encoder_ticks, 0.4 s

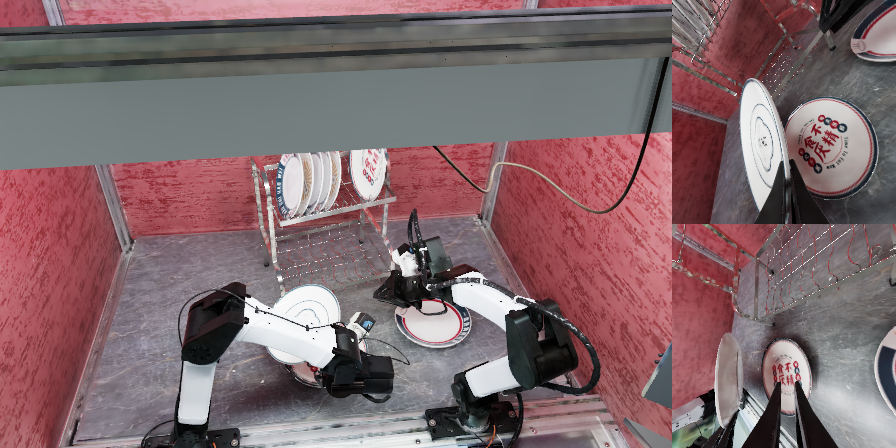R joints 18 60 38 -23 -29 33, 260 -139 163, 45 65 -61, 14 -73 -67, 15. L joints -92 104 71 -64 -63 -51, 142 -2 153, 90 4 -43, -28 -70 -66, 6. Camera -629 64 1076, 79 -8 -61, -11 -99 0
2255,2729,2484,1791,1716,2425,15,1002,3233,2861,1317,1326,1469,6

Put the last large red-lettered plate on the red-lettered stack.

2266,2723,2516,1757,1770,2424,15,1031,3124,2683,1350,1361,1553,0
